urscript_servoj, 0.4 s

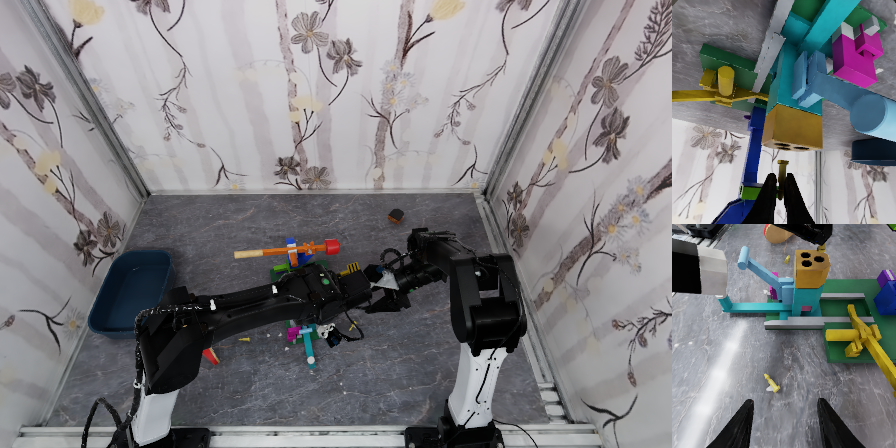R joints 6 111 71 -59 -54 -103, 299 -141 91, -18 79 -58, 98 22 0, 44. L joints -60 117 95 -69 -40 81, 293 20 132, 57 32 -76, -58 80 -10, 4. Camera -128 -65 903, 64 0 -77, 0 -100 0
servoj([0.0967, 1.9440, 1.2377, -1.0366, -0.9452, -1.7946]) # right
rq_move(132) # right
servoj([-1.0506, 2.0387, 1.6640, -1.1977, -0.6940, 1.4066]) # left
rq_move(243) # left

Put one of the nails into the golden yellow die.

rq_move(133) # right
servoj([-1.0418, 2.0610, 1.6874, -1.2181, -0.6699, 1.3895]) # left
rq_move(255) # left
